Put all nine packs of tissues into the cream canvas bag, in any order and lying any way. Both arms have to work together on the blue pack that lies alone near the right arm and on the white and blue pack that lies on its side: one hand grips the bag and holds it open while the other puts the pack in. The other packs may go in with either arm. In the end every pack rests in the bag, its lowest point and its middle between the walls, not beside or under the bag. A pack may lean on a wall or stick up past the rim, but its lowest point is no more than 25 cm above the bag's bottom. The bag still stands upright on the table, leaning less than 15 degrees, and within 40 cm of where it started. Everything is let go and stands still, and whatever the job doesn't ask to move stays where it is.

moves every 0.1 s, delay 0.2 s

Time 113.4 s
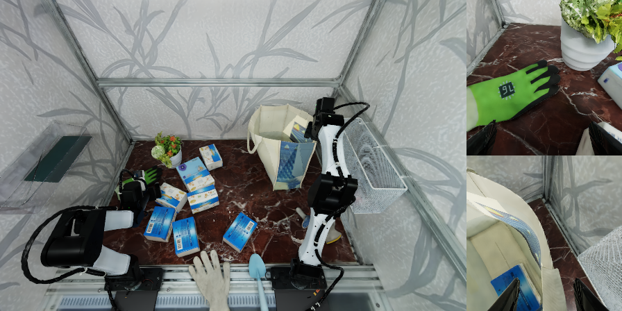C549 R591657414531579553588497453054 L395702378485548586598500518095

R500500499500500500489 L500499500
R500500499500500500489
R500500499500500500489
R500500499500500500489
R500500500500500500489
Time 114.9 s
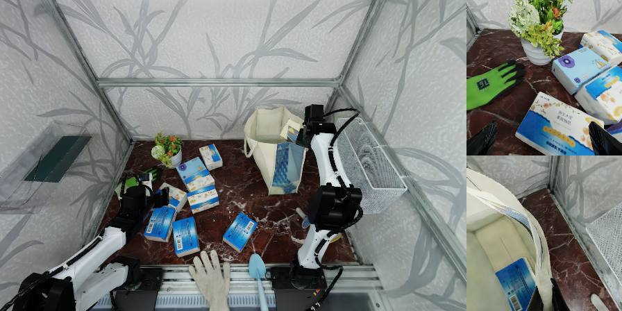C549 R577657401531578554589496455008 L421687362508554584600493495095

R490500477500503501500 L561502452468515506500
R503500486500503501500 L559500450470514509500
R509500493 L558497449473513511500
R509500495 L556495450476512513500
R507500495 L553495451480510514500
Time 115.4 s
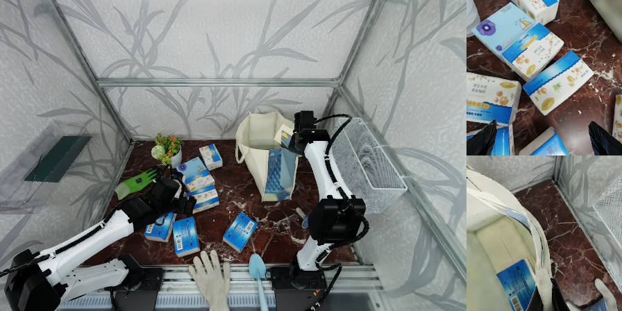C549 R571657395530579554589497455008 L454681346528579555594490467095

R505499495 L553494451483509515500
R504499495 L552497451487508515500
R504499495 L553499453490507515500
R504499495 L549511459494504514500
R504499495 L546521465497502513500
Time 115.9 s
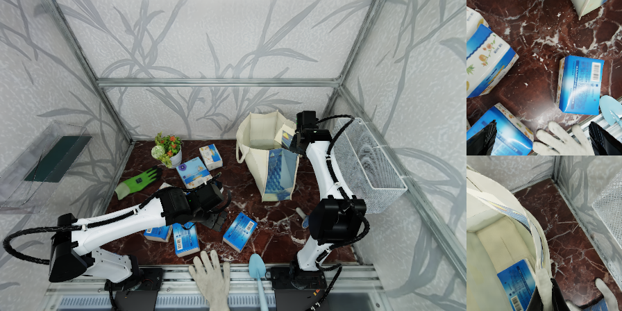C549 R572657394529579554589498454008 L481677329527590533587492450095

R504499495 L528534480499499511500
R504499496 L515540493500498508500
R503499497 L502533503501496505500
R502499498 L499526508502496503500
R502499499 L498517508502497502500
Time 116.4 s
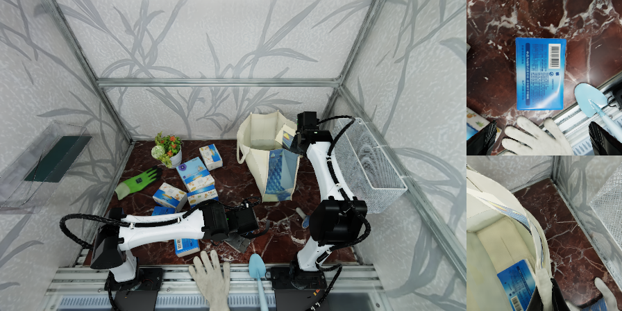C549 R572657394530579554589498454008 L499687316519595526583499444095

R502499499 L498512507502498502500
L496509507502498503500
L495509506502498504500
L494509506502498504500
L494509506502498504500
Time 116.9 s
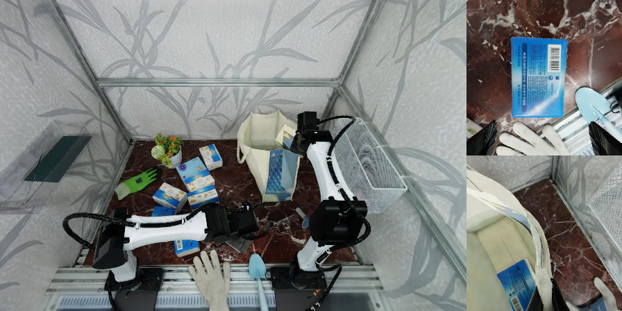C549 R572657393530579554588498453008 L500689316521594527583497445095

L494508505501498504500
L496506503501498503500
L497503502
L498501500
L498500499
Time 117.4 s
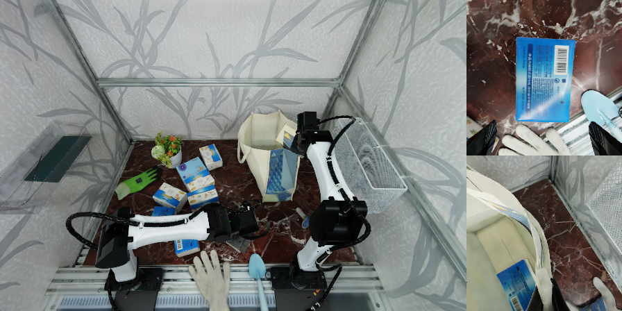C549 R573657393531578554588497453008 L499691318517594529584501446095

L498500499
L498500499
L498500499
hold
hold
